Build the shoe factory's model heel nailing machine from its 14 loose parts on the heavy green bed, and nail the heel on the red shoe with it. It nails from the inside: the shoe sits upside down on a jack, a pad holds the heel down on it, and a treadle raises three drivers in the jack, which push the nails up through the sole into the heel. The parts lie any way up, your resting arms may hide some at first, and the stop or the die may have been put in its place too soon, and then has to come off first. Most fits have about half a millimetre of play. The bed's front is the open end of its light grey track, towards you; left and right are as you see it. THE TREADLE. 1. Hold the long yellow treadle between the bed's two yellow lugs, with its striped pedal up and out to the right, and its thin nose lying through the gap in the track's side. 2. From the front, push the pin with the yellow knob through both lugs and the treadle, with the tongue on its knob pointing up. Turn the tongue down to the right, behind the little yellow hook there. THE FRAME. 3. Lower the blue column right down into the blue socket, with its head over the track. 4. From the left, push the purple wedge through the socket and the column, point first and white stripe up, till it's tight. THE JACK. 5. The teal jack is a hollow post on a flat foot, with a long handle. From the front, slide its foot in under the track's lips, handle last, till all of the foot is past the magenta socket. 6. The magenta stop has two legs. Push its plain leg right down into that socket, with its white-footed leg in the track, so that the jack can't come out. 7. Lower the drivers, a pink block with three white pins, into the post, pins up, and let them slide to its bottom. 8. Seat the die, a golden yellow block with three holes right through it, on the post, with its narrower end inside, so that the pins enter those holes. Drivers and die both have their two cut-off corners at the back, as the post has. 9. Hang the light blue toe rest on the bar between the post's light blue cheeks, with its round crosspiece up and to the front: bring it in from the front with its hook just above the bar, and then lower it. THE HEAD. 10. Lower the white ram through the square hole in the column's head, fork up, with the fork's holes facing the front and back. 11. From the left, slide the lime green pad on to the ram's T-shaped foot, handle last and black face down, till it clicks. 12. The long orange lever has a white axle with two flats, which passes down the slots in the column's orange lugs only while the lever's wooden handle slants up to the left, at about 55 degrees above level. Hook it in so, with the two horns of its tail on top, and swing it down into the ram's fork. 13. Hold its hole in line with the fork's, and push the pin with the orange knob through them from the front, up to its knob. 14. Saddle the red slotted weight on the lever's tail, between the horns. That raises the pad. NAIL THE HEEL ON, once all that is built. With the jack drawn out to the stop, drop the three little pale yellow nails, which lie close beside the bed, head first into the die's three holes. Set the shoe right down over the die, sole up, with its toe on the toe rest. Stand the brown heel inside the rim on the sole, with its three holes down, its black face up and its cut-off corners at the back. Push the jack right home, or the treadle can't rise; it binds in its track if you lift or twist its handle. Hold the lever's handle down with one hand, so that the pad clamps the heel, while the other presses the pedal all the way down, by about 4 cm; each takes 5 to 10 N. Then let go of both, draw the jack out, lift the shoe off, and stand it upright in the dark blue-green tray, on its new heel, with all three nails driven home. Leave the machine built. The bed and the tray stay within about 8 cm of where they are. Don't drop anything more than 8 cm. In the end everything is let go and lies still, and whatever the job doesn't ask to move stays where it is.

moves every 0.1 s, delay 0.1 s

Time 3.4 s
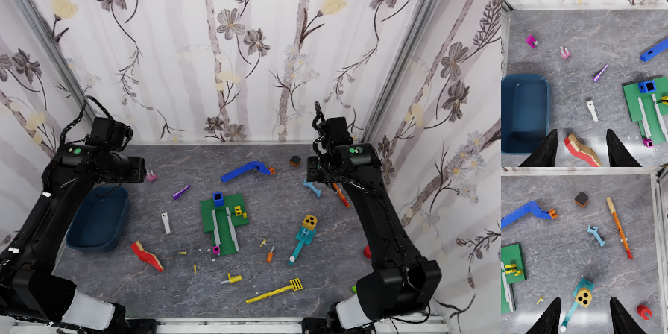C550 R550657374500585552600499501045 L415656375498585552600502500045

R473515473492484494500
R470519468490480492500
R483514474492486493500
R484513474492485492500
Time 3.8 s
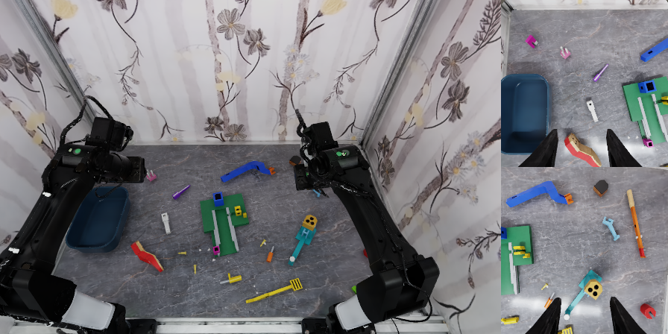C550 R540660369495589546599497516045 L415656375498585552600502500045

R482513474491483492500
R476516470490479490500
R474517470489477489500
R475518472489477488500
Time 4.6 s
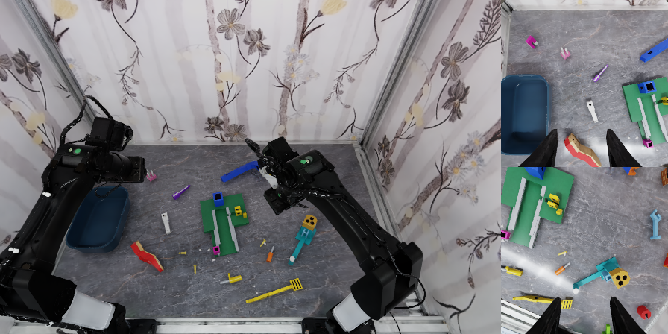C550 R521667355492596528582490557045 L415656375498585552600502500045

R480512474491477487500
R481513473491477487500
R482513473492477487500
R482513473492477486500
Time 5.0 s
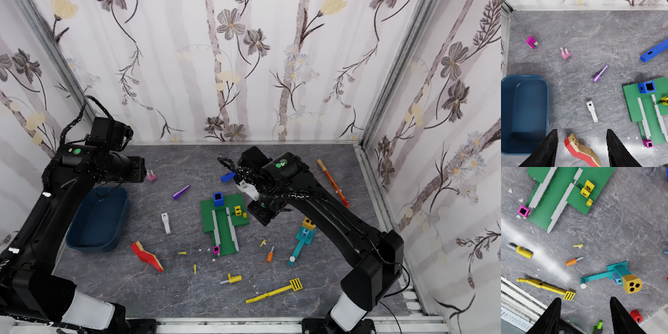C550 R511670348495598519565489576045 L415656375498585552600502500045

R482514473493476486500
R479515476494476487500
R477516477495476488500
R486511484497482491500
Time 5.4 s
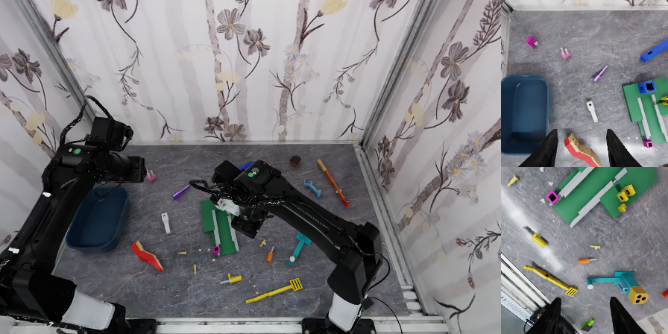C550 R500674340500599512543489590045 L415656375498585552600502500045

R485512484497482491500
R484513484497482491500
R485513486498484491500
R484518482497482490500
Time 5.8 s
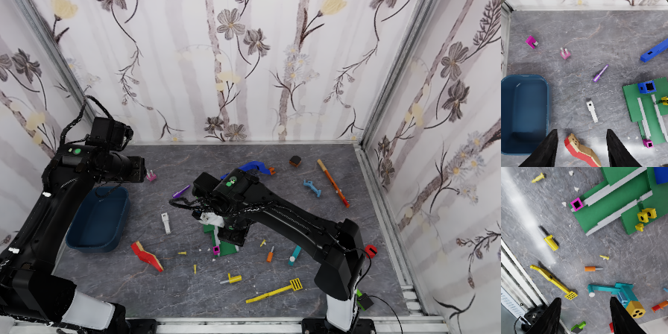C550 R491677336502599511525489596045 L415656375498585552600502500045

R484519480497481490500
R487516483498483491500
R487520481497483490500
R488523480497483489500
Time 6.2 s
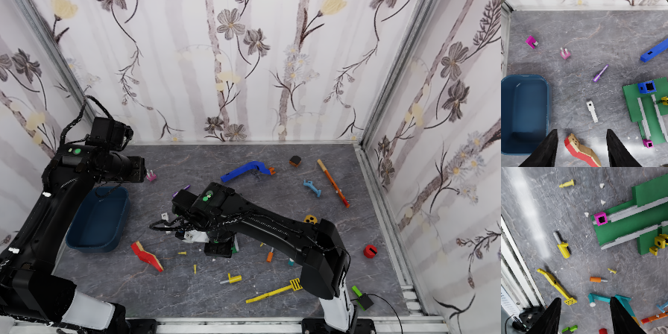C550 R483682330506599509508491599045 L415656375498585552600502500045

R490522483498484489500
R492527480497484487500
R495530480497484487500
R498528483497485487500
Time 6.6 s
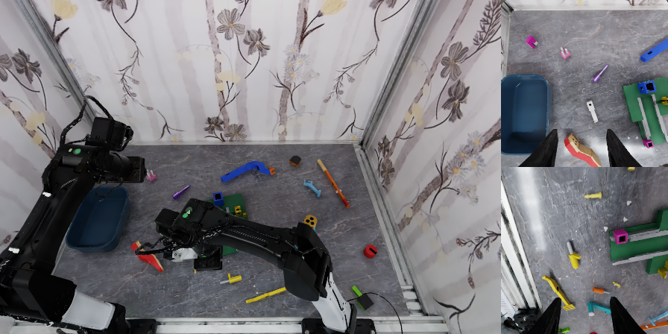C550 R476690324511599508492493599045 L415656375498585552600502500045

R504530486497487487500
R508528491497490488500
R511527494498492489500
R514526495498494489500
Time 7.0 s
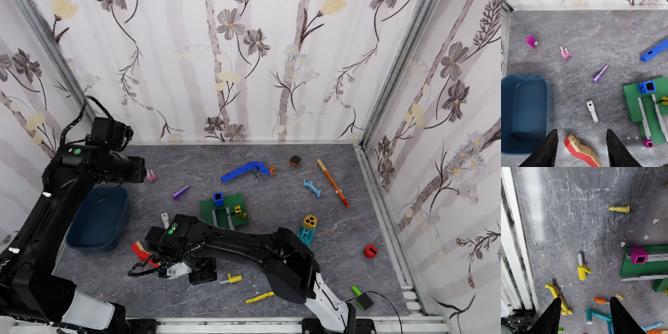C550 R473697320517598506481497598045 L415656375498585552600502500045

R516524496498495489500
R515521498498496491500
R516519499499497492500
R516517499499497492500
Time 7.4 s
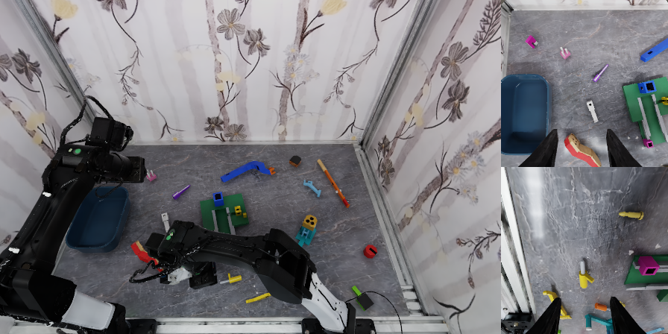C550 R473703319520598506478499598045 L415656375498585552600502500045

R516517499499497493500
R516516499499497493500
R517516499499498493500
R516512500499498493500
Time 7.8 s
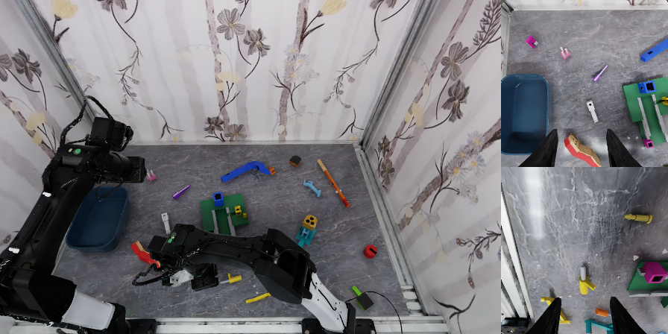C550 R473706319520598506477499597045 L415656375498585552600502500045

R515509500499498493500
R515507500499498493500
R516506499499498492500
R517506499499498492500
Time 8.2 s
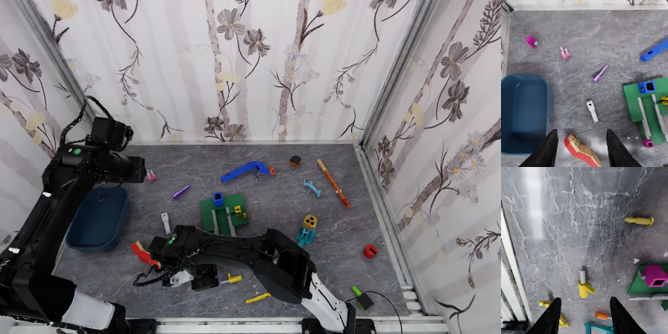C550 R473707319520598506477499597045 L415656375498585552600502500045

R517506499499498492500
R516506499499498492500
R513504499499499494500
R509501499499499496500
R506500500
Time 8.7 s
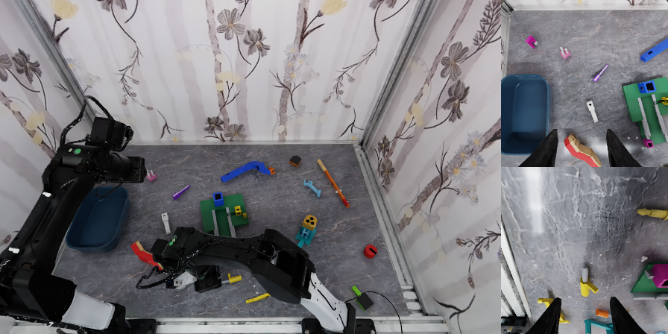C550 R476709319525597506476500597045 L415656375498585552600502500045

R503499500
hold
hold
hold
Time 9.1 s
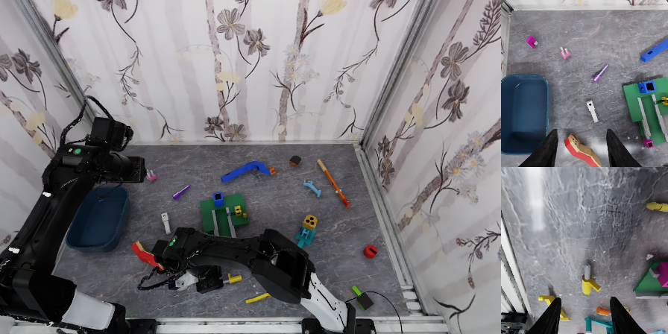C550 R477709318527596506475501597045 L415656375498585552600502500045

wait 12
R500507501501500501485
R501516503502500501485
R499514503502500502492
R496514505503500503500
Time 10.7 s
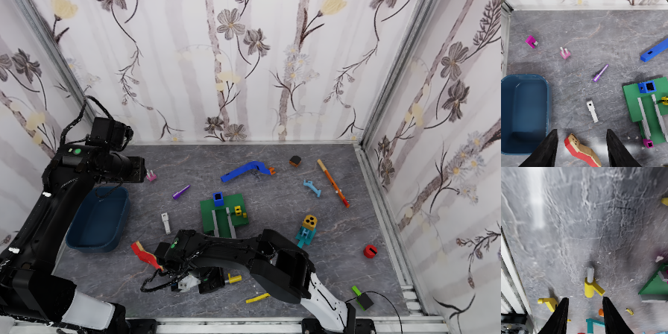C550 R479712318529596505475502597030 L415656375498585552600502500045

R494513506503500504500
R496515505502500503500
R496514505502500503500
R494509505502500503500
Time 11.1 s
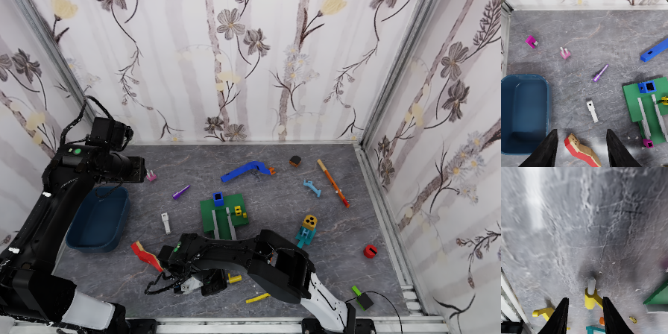C550 R479716318528596506475501597030 L415656375498585552600502500045

R495509505502500503500
R495509505
R497511505
R497509505
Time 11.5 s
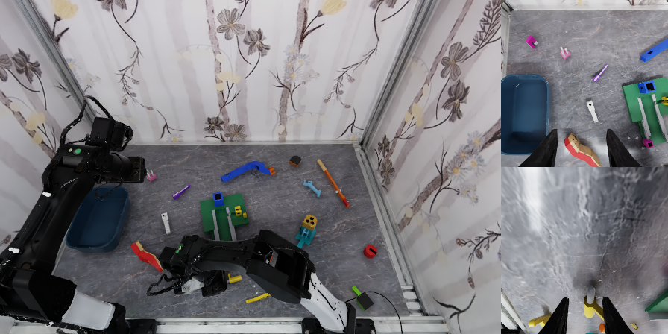C550 R479719318527596507475500597030 L415656375498585552600502500045

R497509505
R497508504
R497507504
R498507504
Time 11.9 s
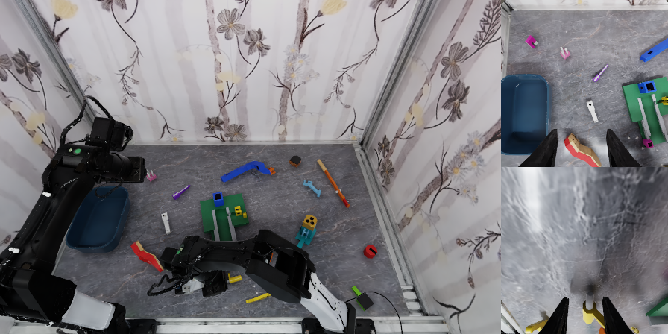C550 R479720318526596507475500597030 L415656375498585552600502500045

R498507504
R498506503
R498505503
R498505503
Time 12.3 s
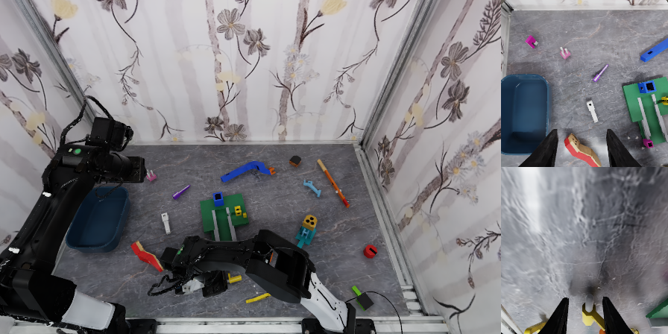C550 R479720318525596507475500597030 L415656375498585552600502500045

R499505503
R499505503
R500505502
R500504501
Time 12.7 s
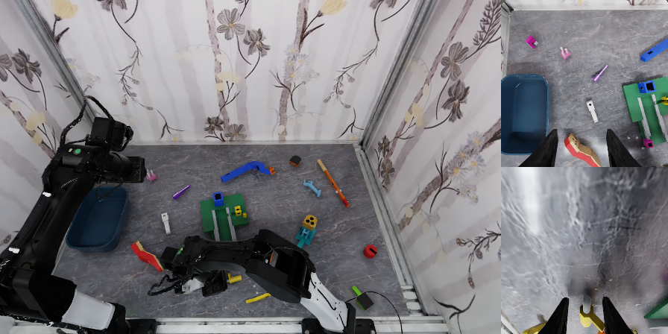C550 R479721319524597508475499597030 L415656375498585552600502500045

R501503500
R501502500
hold
hold
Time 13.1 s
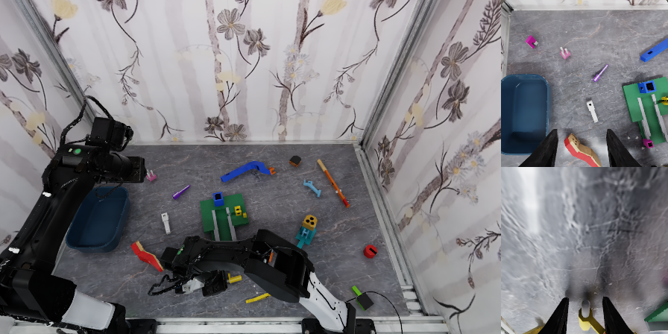C550 R479722319525597508475499597030 L415656375498585552600502500045

hold
R500500500499500500469
R500500500499500500469
R500500500500500500488
R500500499500500500494
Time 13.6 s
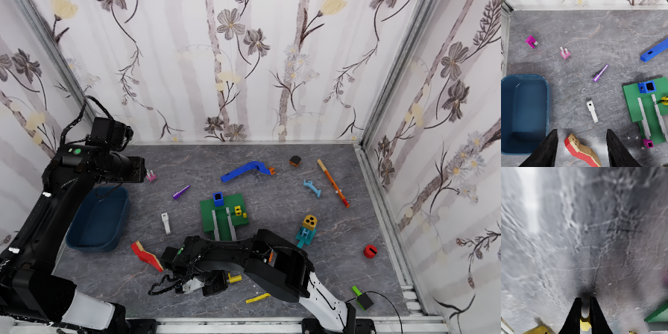C550 R479722320525597508475499597007 L415656375498585552600502500045

R500500499500500500494
R500500499500500500494
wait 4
R500490499
R500480499
R501466500499504501494
R500452502499507503494
R498456502500507504494
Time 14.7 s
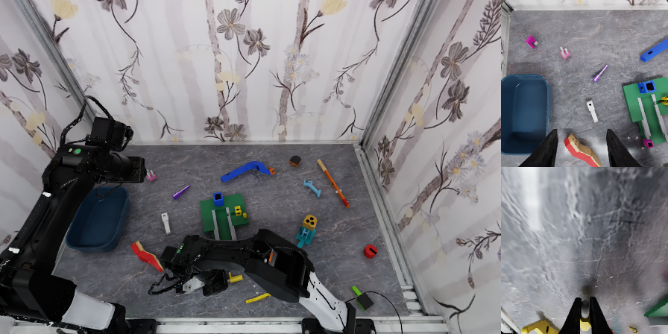C550 R479719319527596507475500597007 L415656375498585552600502500045

R501457503499513506494
R503461503499519507494
R503464504498525508494
R500465505498528510494
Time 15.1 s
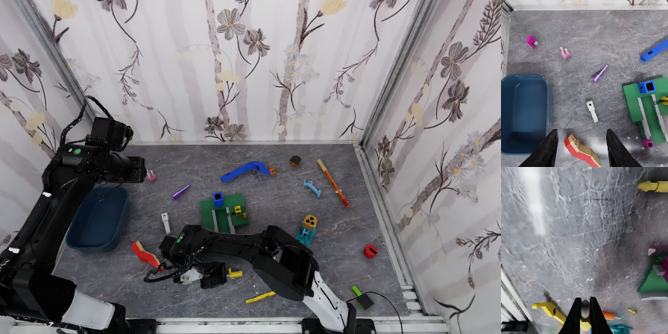C550 R480712321525597504486500599007 L415656375498585552600502500045

R498467504498528510494
R497468504498529511494
R496470504497529511494
R496471504497529511494
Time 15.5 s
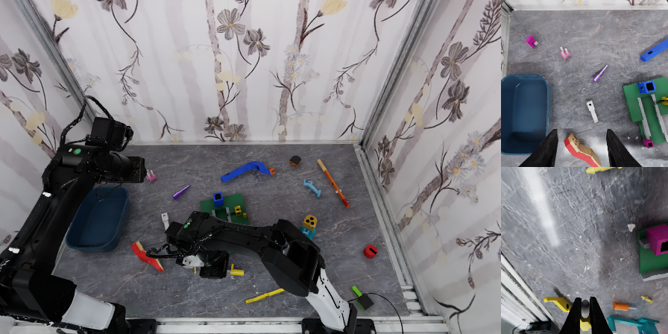C550 R481707323520598497513501599007 L415656375498585552600502500045

R495471505497529511494
R494472505497529511494
R494472505497529511494
R493472506496529511494
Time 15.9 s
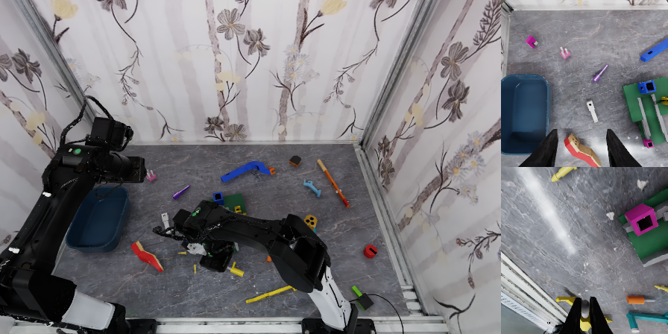C550 R482704325513599489539505592007 L415656375498585552600502500045

R493472506496529511494
R492472507496529512494
R491472507496529512494
R491472508496529512494
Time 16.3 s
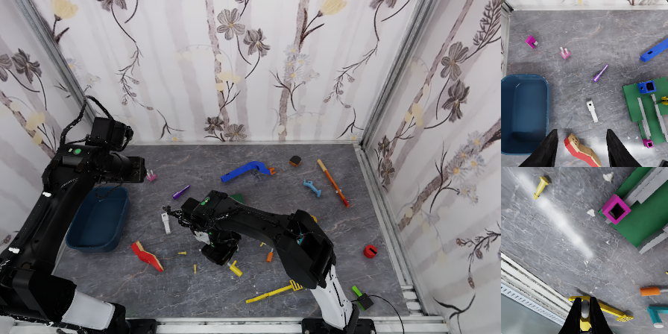C550 R482701327505598483562510577007 L415656375498585552600502500045

R491473508496529512494
R491474509495529511494
R491475508495529511494
R491475508494528511494
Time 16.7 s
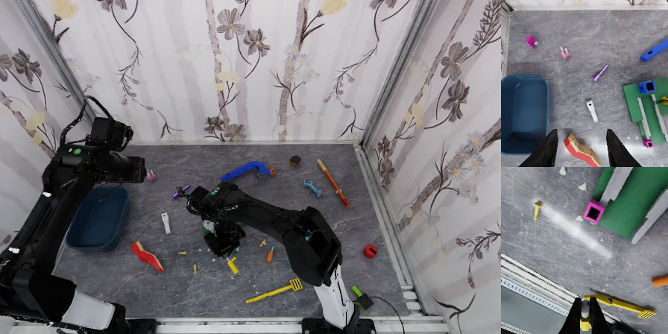C550 R482698330495598479581516557007 L415656375498585552600502500045

R491475509494528511494
R492475509494528511494
R493475510493528511494
R493474510493528511494
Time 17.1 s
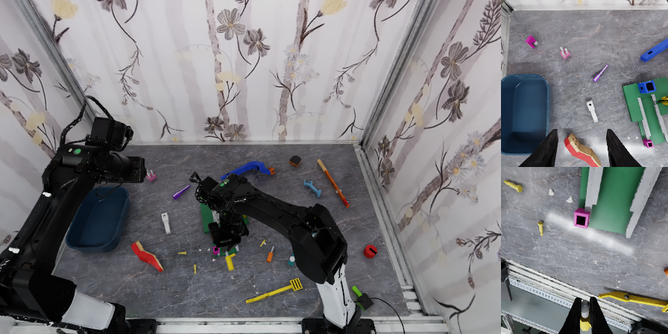C550 R482695333485596476592523532007 L415656375498585552600502500045

R492473510493528512494 L513499493499503503500
R492473510492527511494 L525499485498507506500
R492473509493525511494 L534500477496510509500
R492474510493523511494 L531500472496509512500
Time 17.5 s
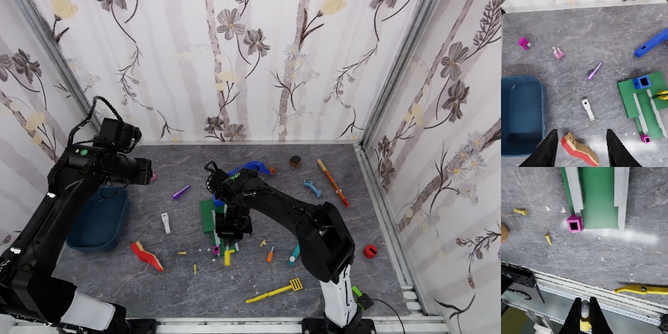C550 R483693336475593473596527504007 L422657374500586551600504493045

R492475509495520511494 L524499471497507513500
R493474509495519511494 L521498470499507515500
R493474509494520511494 L519498469500507516500
R493474508495517510494 L513499472501506515500
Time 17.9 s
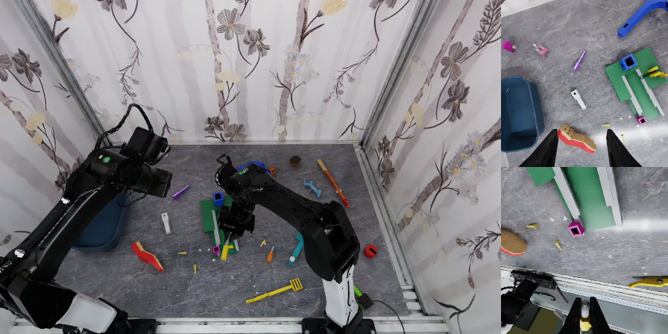C550 R483691339467590473594529482007 L436657365498587548596515477045

R494473509494519511494 L511501471501507516494
R494473510493520511494 L511501470502508518494
R494474509495517511494 L506500476503506515500
R495472511494518511494 L506499476504508516500
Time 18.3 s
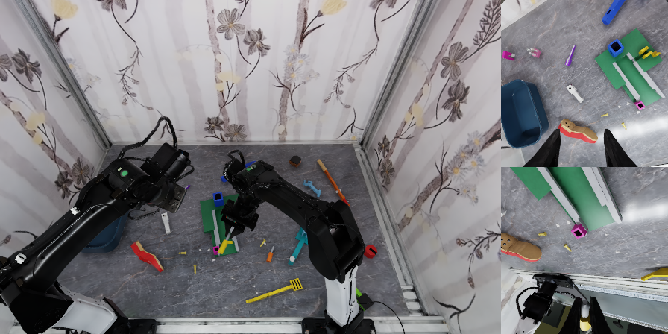C550 R483688342459587473588530463007 L446658356494587550589527463040

R495471511493519511494 L505499475506509517500
R496469513491522512494 L509497471509512519495
R497468514490523512494 L512497469510514519495
R495472509494517511494 L508496473512513519500
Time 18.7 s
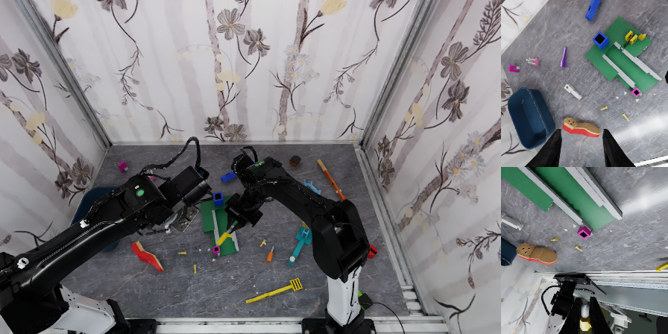C550 R484686345451583474577528443007 L454659347491583555577541451036

R493475505497510510494 L506495477513513518500
R492478501500504509494 L505495478515514517500
R492479501502502508494 L505494479516515516500
R492480501503501508494 L506493480517515515500
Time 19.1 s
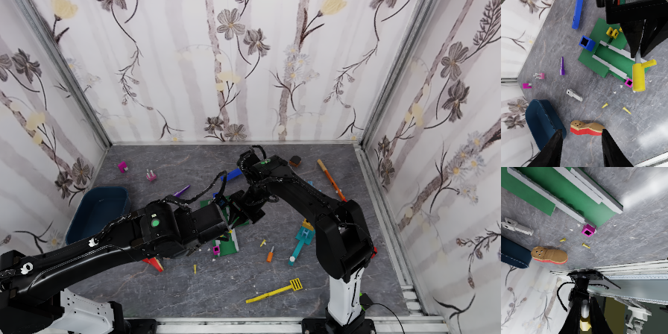C550 R485684347446580475570526433007 L461660337492576564558556441035

R493480502504501508494 L508493483518516514500
R494482501503500507494 L509494484519516514500
R496488501502500504494 L510496485520517513500
R498495501 L512499488520518511500
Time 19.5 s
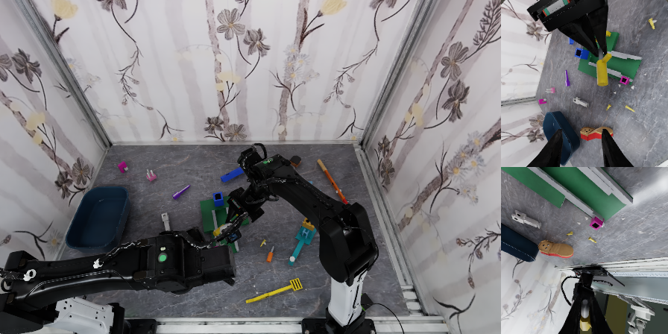C550 R483680347441578477567531433007 L467661328498567574538569438035

R499499502 L514501490520518510500
R499499502 L513506502518514508500
R499499502 L512508511515511506500
R499499502 L510508517513507504500
